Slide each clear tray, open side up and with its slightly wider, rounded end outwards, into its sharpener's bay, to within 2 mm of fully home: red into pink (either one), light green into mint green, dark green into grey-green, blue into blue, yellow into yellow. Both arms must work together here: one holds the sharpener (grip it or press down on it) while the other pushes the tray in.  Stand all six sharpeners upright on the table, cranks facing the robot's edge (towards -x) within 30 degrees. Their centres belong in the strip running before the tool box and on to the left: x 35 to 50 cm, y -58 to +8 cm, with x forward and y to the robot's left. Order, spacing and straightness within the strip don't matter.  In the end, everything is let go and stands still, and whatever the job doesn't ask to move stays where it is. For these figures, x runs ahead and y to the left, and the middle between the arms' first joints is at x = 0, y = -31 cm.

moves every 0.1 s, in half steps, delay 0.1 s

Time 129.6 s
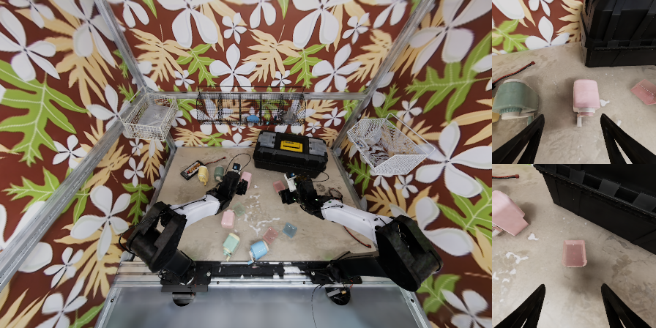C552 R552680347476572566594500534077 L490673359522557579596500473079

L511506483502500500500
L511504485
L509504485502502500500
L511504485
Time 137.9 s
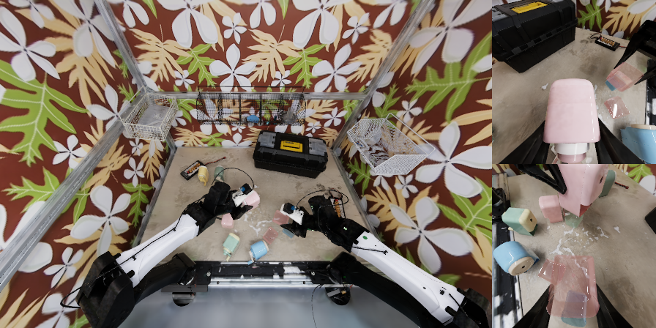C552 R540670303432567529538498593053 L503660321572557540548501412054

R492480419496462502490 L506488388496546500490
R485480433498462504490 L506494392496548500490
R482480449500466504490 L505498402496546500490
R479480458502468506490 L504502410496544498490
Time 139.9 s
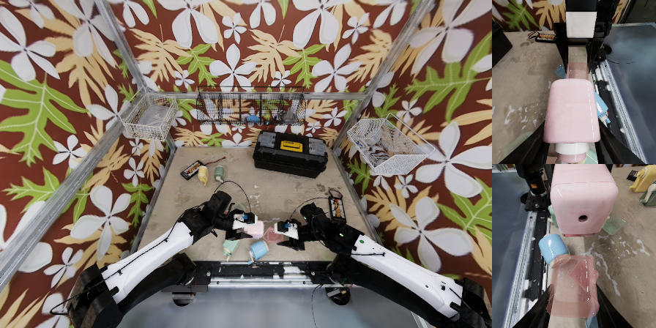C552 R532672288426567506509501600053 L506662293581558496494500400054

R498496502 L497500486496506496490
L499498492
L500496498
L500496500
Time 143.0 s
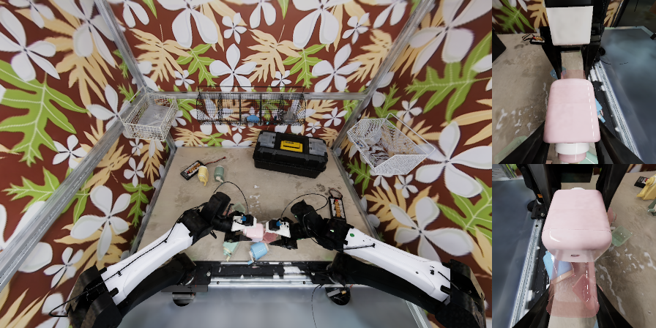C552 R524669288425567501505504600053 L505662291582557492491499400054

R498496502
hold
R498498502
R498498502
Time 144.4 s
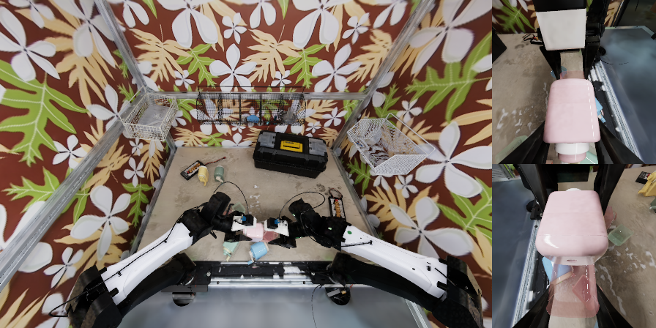C552 R523669288427568500506506600053 L505662291582557493492499400054

R494494498514500501490
R492496495508500503490
R494496494500500502490
R494496498492500503490
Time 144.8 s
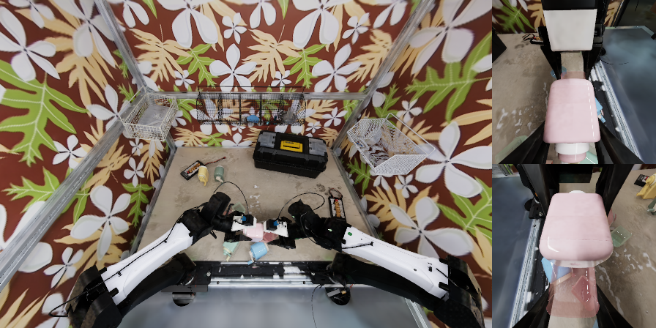C552 R523669288427568502506503600053 L505662291582557493492499400054

R492496499488498505490
R488496499494498502490
R486496497502498500490
R482494497 L504496500
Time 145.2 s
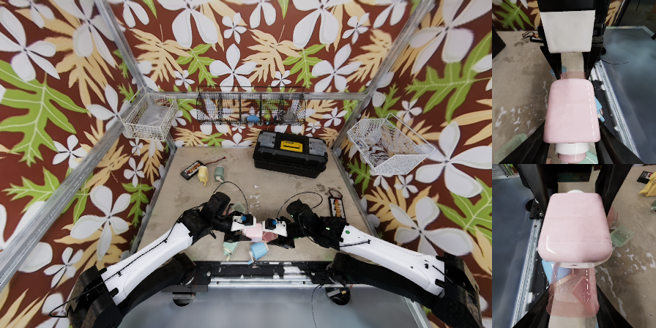C552 R522670288428569500505505600053 L505662291581558493493497400054

R480494501502500498490 L504496502
R482496501 L504496502
R484498499 L504496502
R486500497 L504496500
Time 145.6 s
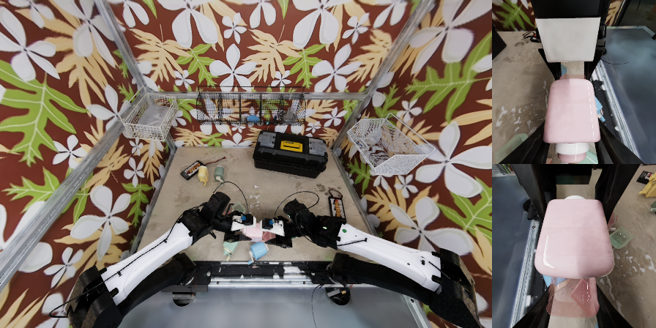C552 R520669289429570501506504600053 L505662291582557493493498400054

R482500497 L502496502
R482500499 L502496500
R486500497 L502496500
R490500497 L504496500
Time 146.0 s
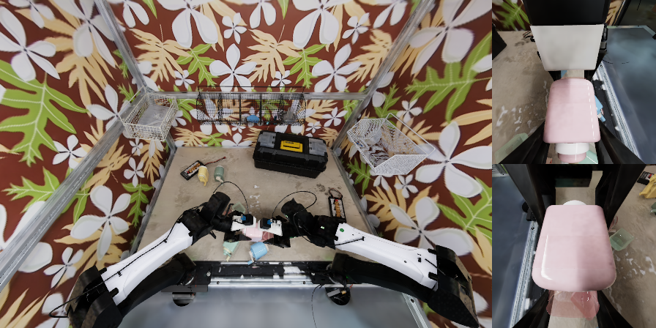C552 R518669289429570501506504600053 L505662291581558493493498400054

R492500495 L504496500
R492500495 L504496500
R494500496 L504496500
R494500496 L504496500
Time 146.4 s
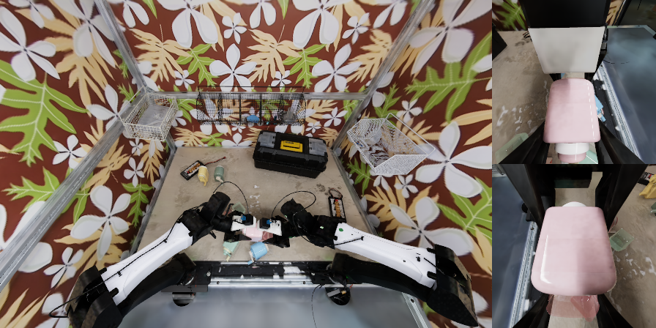C552 R518669289429570502506504600053 L505662291581558493493498400054

R494500496 L504496500
R496500496 L502496500
R496500496 L502496500
R498500496 L502496500
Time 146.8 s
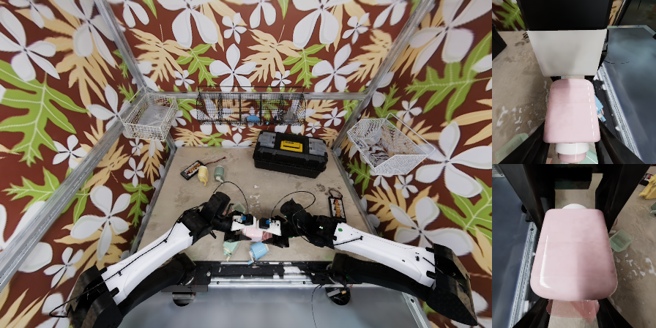C552 R517669289429570502506503600053 L505662291581558493493498400054

R498500496 L502496500
R500500496 L502496500
R500500496 L502496500
R500500496 L502496500
R500500496 L502496500
R500500496
R500500496
R500500496
R500500496498502500522
R500500494498506500522
R514500495497508510520
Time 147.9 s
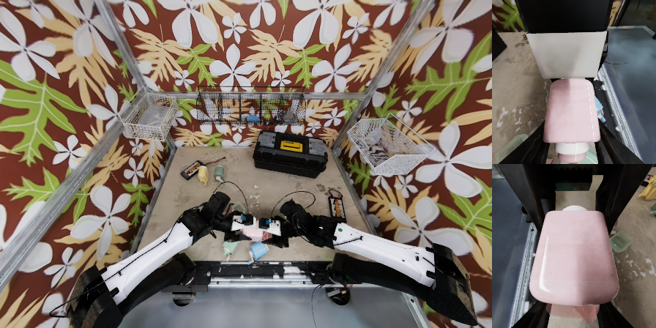C552 R516669288427569500505505600073 L506660292584554494491502400054

R534504504503510518500 L492510495495496508490
R546502505505508520500 L490514493493496508490
R546502507503506516500 L488514497495494510490
R535500511503506510500 L488514499495494510490
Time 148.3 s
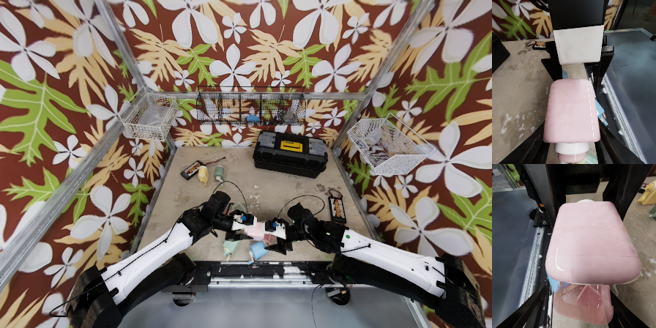C552 R520668286421561501506506600074 L507660291584554493490502400054

R531506510504504506500 L490516499493494510490
R531510508504504502500 L492514499493496508490
R531512508506504500500 L494510500496498506490
R531514508506506500500 L496506500
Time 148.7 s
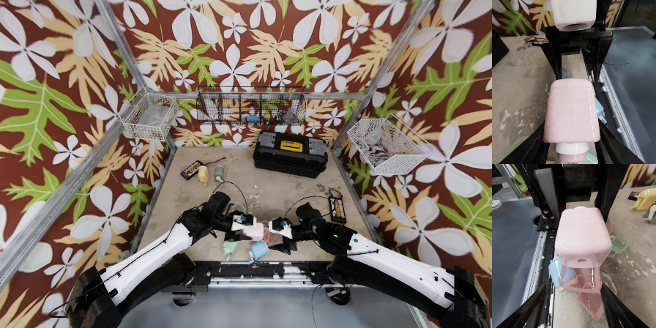C552 R523666286417555501506507600074 L506661291583556493492500400054

R533516508504506500500
R530520508504506496500
R521520510504506494500
R518522507503504492500
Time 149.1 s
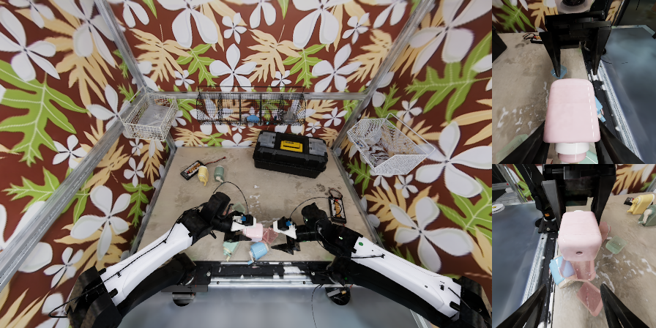C552 R525665286414552502506506600074 L505662291582557493492499400054

R517524509503506490500
R517524509503506490500 L502498500
R517526511503508490460 L502496500
R515524511503508490460 L502496500
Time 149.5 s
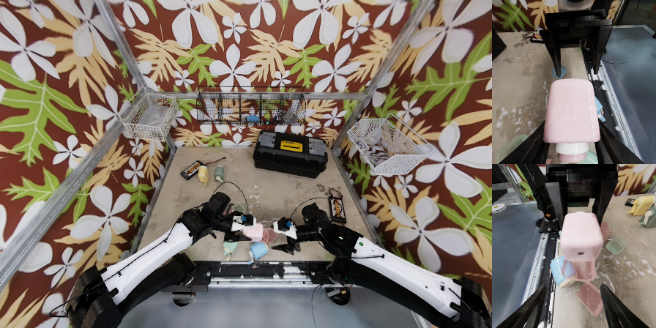C552 R525665286414552501505506600065 L505662291582557493492499400054

R513518509503506492471 L502496502
R507508509502504494491
R506504506
hold
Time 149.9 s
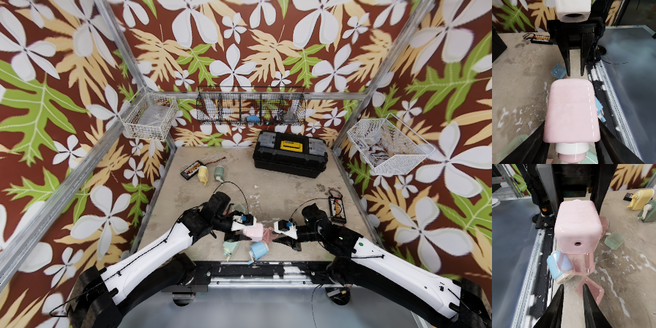C552 R527667287416555504508505600026 L505662291582557493492499400054

hold
hold
R498496500
R498496500
hold
hold
R498496500
R498496500
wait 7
R482498503
R464500503
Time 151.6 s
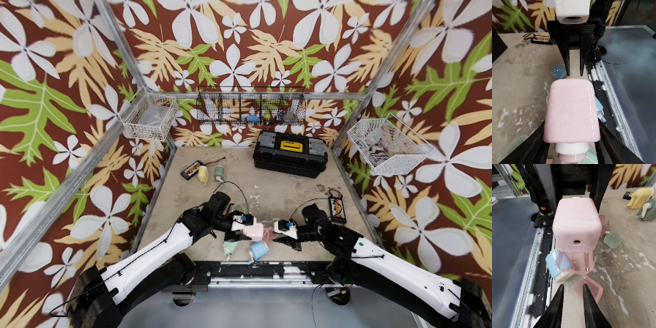C552 R527668287417555504508505600026 L505662291582557493492499400054

R449500506
R443500510
R451492517504506506500
R457484517505508508500
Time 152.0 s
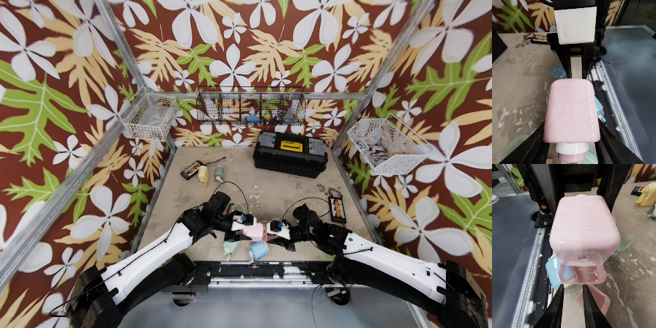C552 R521670286419558501506507600026 L505662291582557493492499400054

R461480517507506509500
R461484513506504506500
R473488512504504504500
R479484511506504506500
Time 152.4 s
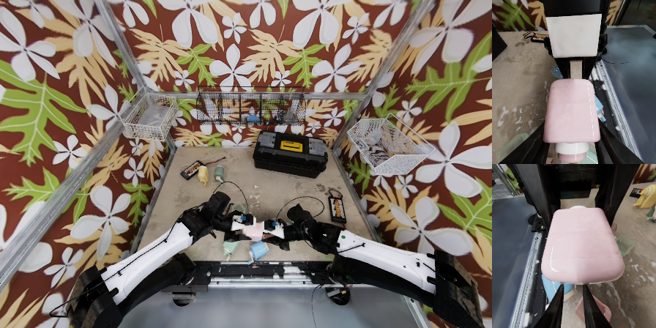C552 R517671287419559502508508599026 L505662291581558493493498400054

R481480509507502511500 L504494500
R483478509507500511500 L504494500
R483478509507500511500 L504494500
R483478509507500511500 L504494500
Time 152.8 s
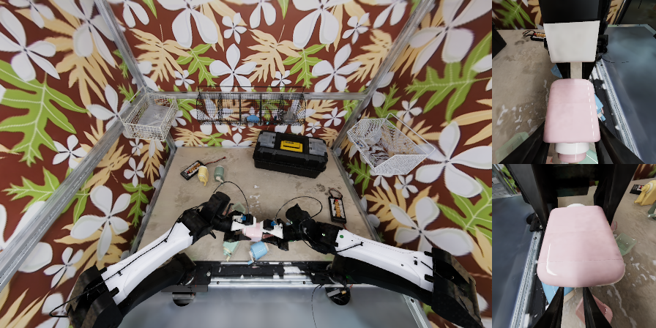C552 R516671288419559503509508599026 L505663291581558493493498400054

R504478506507500511500 L504494500
R522478506507500511500 L504494498
R528478502507500511500 L504494498
R534486496506496504500
R537504487498494494500 L496504494
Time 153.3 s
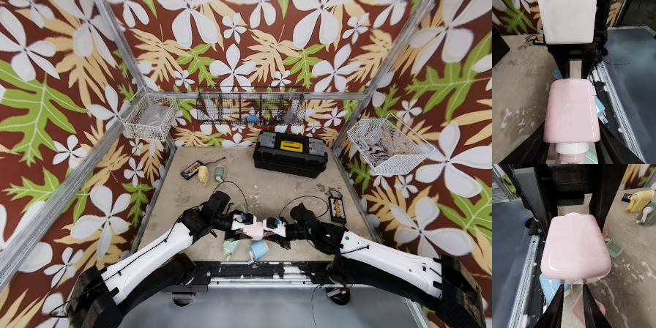C552 R518666289416555507511504599026 L506661292583556494492501400054

R541520485495494488500 L494508494
R535528482491494485500 L492510497498496506490
R535526480491494485500 L492510499498496506490
R533526480491494483500 L492510499498496506490
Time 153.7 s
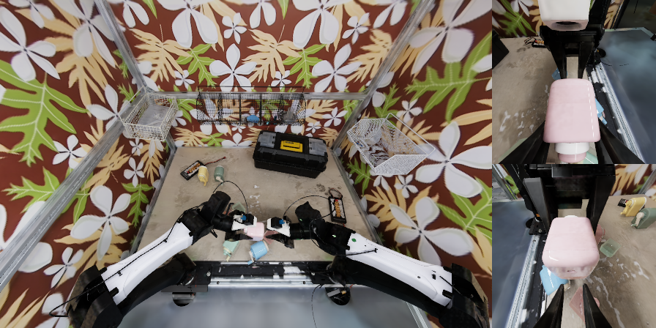C552 R521665290417555508510502599026 L506660291583555493491501400054

R535522482491496483500 L494510500498496506490
R535518482491496485500 L494510502498496504490
R537520483489496485500 L496508504
R533522482489496487500 L498506504
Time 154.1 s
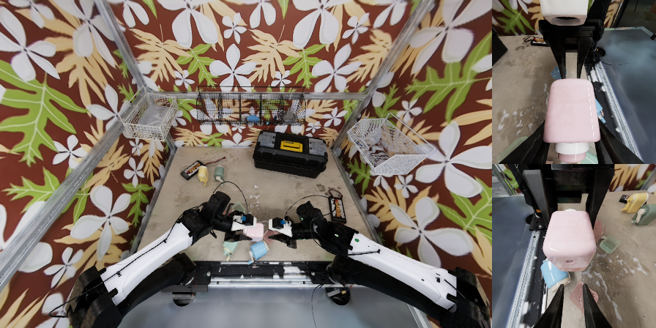C552 R523665289418557508510501600026 L506661291583556493491500400054

R527522482489496487500 L498506502
R521522479491496489500 L498506502
R519520481491496491500 L498506500
R517518483491496491500 L498504500
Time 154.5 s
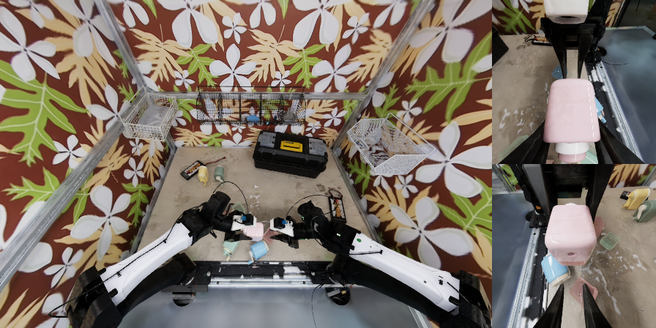C552 R525666289420559507510501600026 L505661291582557493492500400054

R517518483491496491500
R515516485492498493500
R511512489494498496500
R507508492
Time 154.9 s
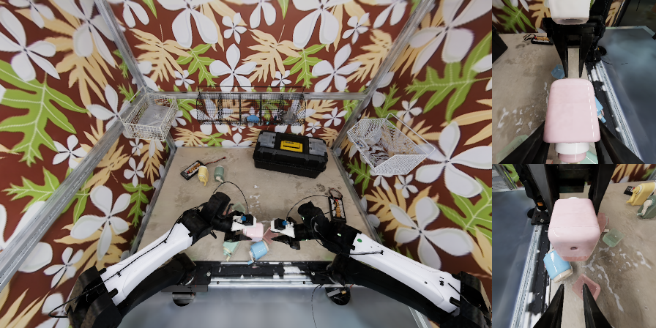C552 R527667288421561505508503600026 L505662291582557493492499400054

R504508496
R502508498
R500506500
R500504500
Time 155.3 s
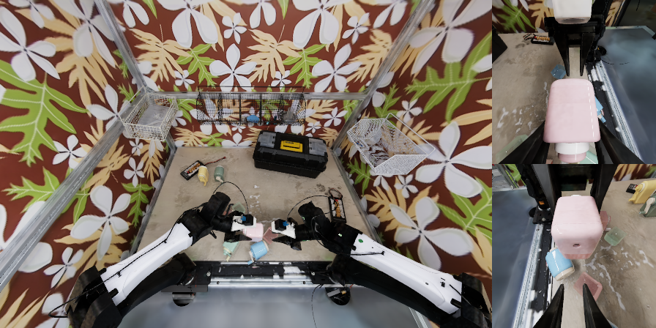C552 R527667287421562503508505600026 L505662291582557493492499400054

R500504500
R500504500
R500504500
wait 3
R502504502500494498540 L500490506500492498490
R502504504500486496540 L499480512500484496490
R505506508501472492532 L494458526501470490490
R507504511503460490512 L493442542501460486490
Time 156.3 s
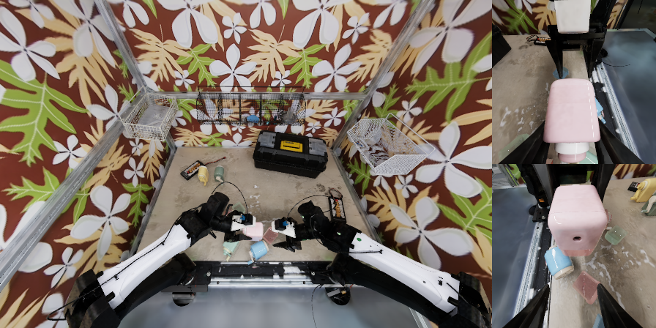C552 R528669288422563501506505600068 L505660292583555496496500400054

R509502517505450492506 L488448559499452482490
R513506513507444492500 L487460575500448478490
R519510513508442495500 L482490591501448480490
R521512512508442495500 L481508597503450480490
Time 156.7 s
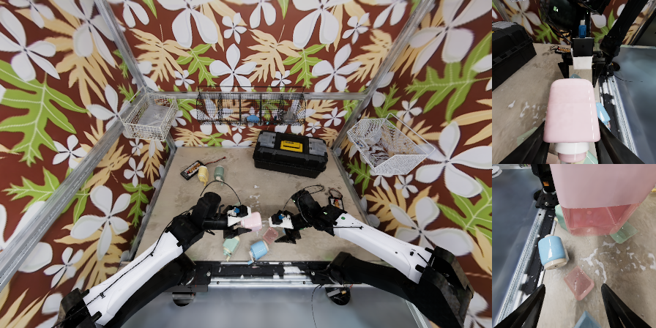C552 R529673294429569487488506599077 L503653298587547514517500401054

R520510503506452496500 L486506585505460484490
R520508501504456496500 L488504587509462487490
R520508503502458496500 L487504593511462489490
R521510510500460496500 L483510597511460491490
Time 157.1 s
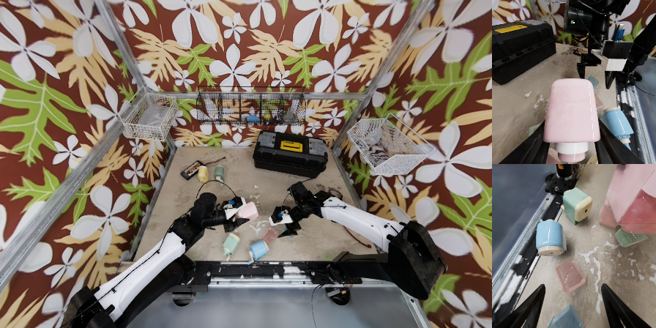C552 R532676299435572476467501594077 L500657309585542531536497407054

R522510508500460494500 L481514601509458493490
R524510502502460494500 L479510605510458495490
R522508500503460492500 L479508605512458495490
R524510498503460490500 L475508604512456495490
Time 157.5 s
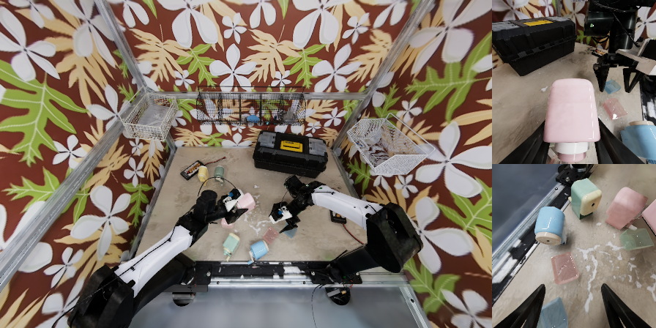C552 R533678303441574467450499587077 L498662322579542546552496415054

R526510498501460488500 L475510604512456497490
R526508496501462486500 L473508604512456497490
R527504492499468486500 L470508606512456497490
R525502486499474488500 L470502610514454495490
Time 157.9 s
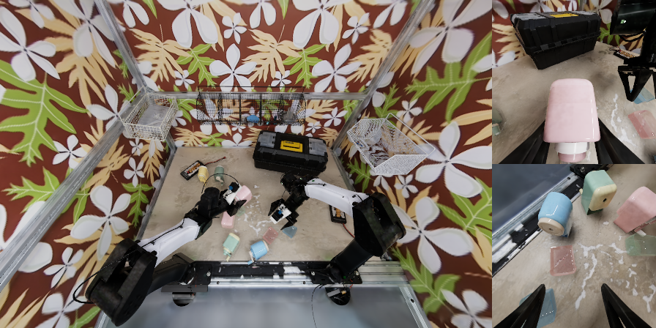C552 R534680306449577461436496576077 L494669334568543559566497425054

R523500484497478488500 L472494612516456495490
R521500481495484488500 L474486616518454495490
R517498483493488489500 L472484618518454495490
R515498481491494489500 L470488614518454495490
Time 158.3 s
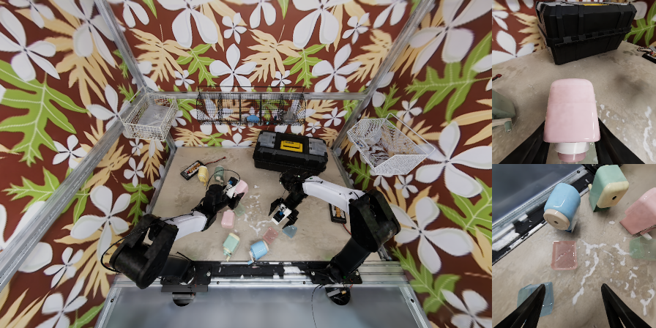C552 R535681306454579459429494570077 L491676348554544572580498440054

R513496481491496489500 L466494612516450495490
R513496483491496489500 L464498610516446497490
R513496483491496489500 L469492592514454497490
R513498485491498491500 L470490584514450497490
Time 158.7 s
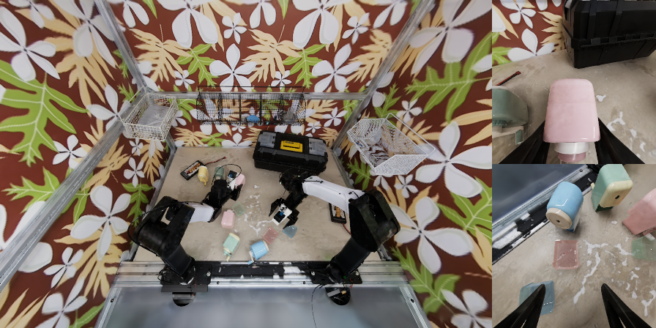C552 R536681306455579458428496569077 L487680362538543582591499458054

R511498485492498493500 L470490578514446497490
R507498488494500496500 L473494570512442497490
R502500494 L476496556510444499490
L477496540506456500490
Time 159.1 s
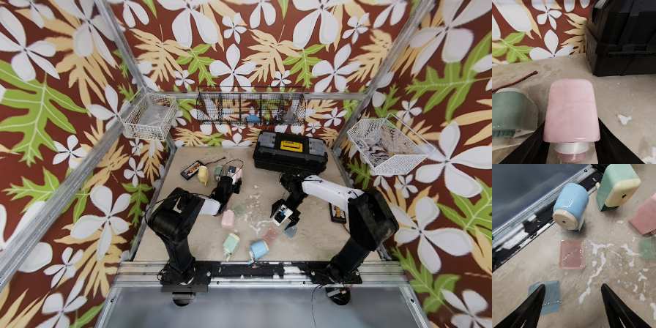C552 R537681304458579456427500569077 L485681370522540589597500475054

L478498531500468502490
L480516523488478503490
L485530519482484505490
L487538517480488505490
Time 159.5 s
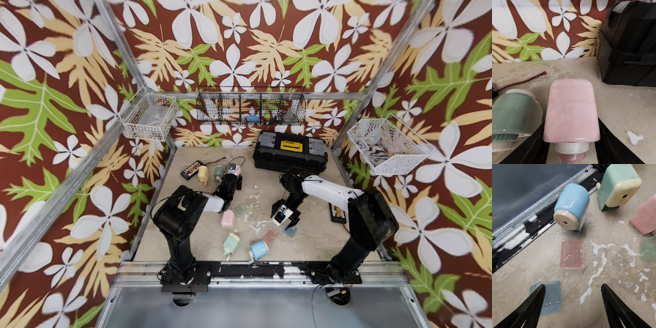C552 R537681304458579455427500569077 L484680374512541590599499487054

L487538511483490507490
L489536507483492507490
L491532509486494505490
L493526514486494503490
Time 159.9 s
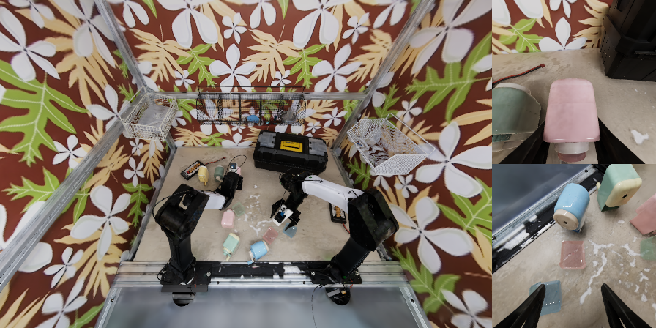C552 R537681304458579455427500569077 L484685374510550586599500488054

L491526515488494503490
L491524513490494503490
L491524513492494503490
L491518511496494504490
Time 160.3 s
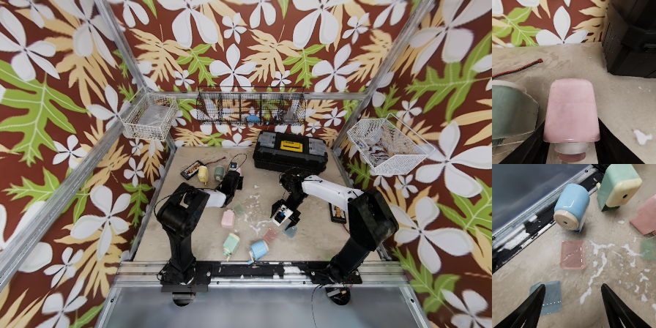C552 R537681304458579455427501569077 L484687374510553584599499488054

L491512511498494504490
L491508511500494502490
L491506511500494502490
L491506513500494502490
L491506511500494502490
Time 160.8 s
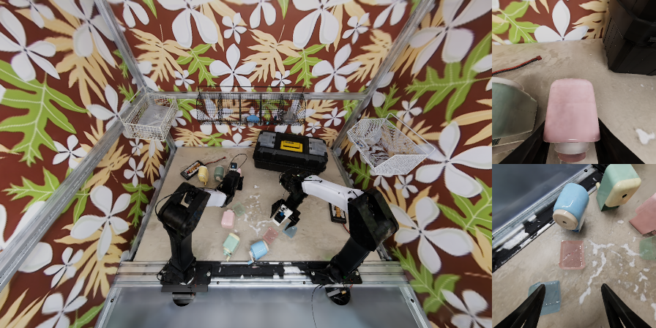C552 R537681304458579456428500569077 L485688374510555583599499488054

L491506509500494504490
L492506505500494504490
L492506501
L494506500
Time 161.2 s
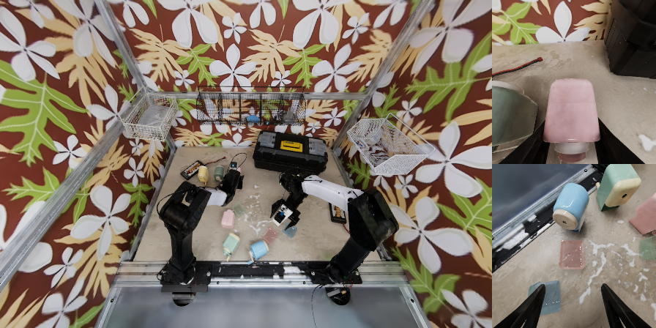C552 R537681305458579456428500569077 L484688376509554584599500490054

L494506498
L496506498
L498506498
L498506498
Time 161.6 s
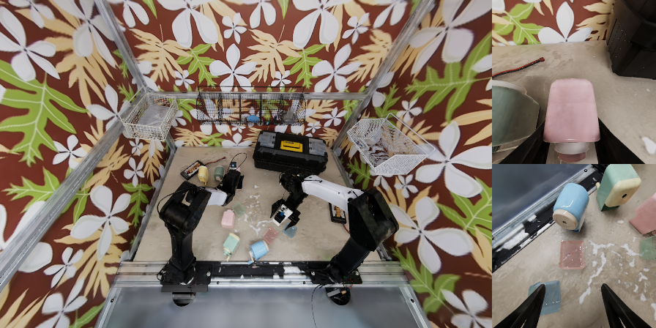C552 R537681305458579456428500569077 L484688376507554584600500491054

L500506498
L500506496
L500506496
L500506496
L500506496
L500506496
L498504498
R498506496 L498504498498502500518
R496512494 L498504498498502500518
R491530485 L500504498498502500517
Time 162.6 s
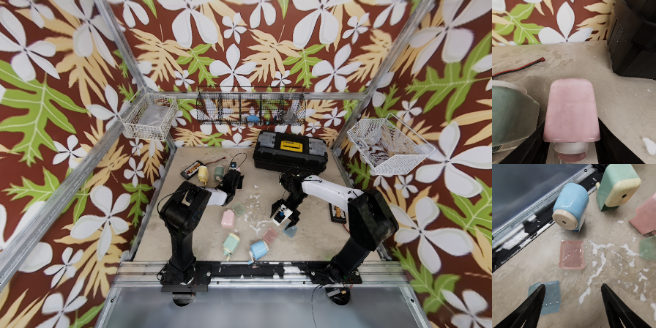C552 R537681305458579456427500569077 L483689376507554584600501492062

R488548477
R484556475 L502494500
R479550481 L502494500
R479540488502504504500 L502494500
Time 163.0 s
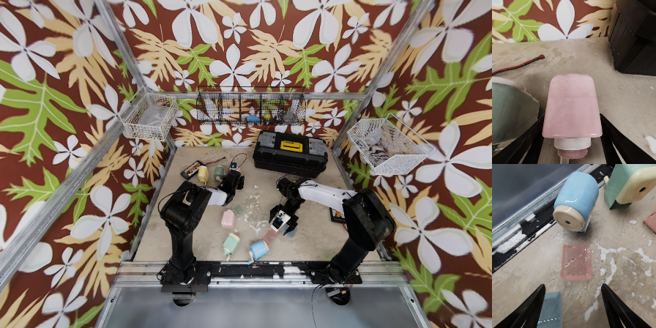C552 R536688300460579454427502568077 L483690376506555583600501492071

R482528495504504504500 L502494500
R484524497502504504500 L502494500
R486520497 L502494500
R488520495 L502494500
